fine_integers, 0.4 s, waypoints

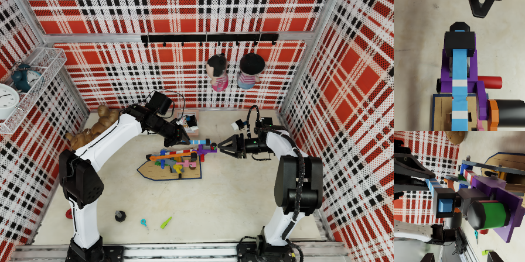R 338 -165 206, 10 96 -27, 18 -28 -94, 40. L 362 -28 223, 5 -67 -74, -100 -3 -4, 11. Camera -133 -64 879, 64 0 -77, -1 -100 -1
33836,-16539,20638,-18452,-945,-2169,4042,36225,-2788,22269,18174,-17928,7471,1053

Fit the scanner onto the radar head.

33829,-16539,20644,-18447,-947,-2174,4036,36297,-3409,22340,18229,-17930,7519,0
